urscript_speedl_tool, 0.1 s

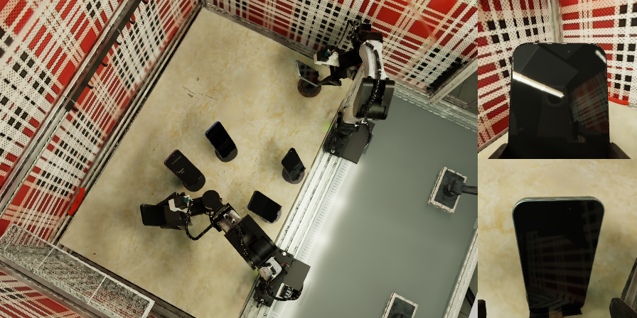R 299 1402 698, -72 69 -2, -6 -5 100, 94. L -251 1386 166, -97 -1 -25, -25 12 96, 71. Camera 1563, 0 97 25, 100 0 0

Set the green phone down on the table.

speedl(in_tool([-0.001, 0.003, -0.006, 0.00, 0.00, 0.00]), a=5) # right
rq_move(0) # right
speedl(in_tool([0.077, -0.018, -0.121, -0.31, 0.01, 0.37]), a=5) # left
rq_move(172) # left
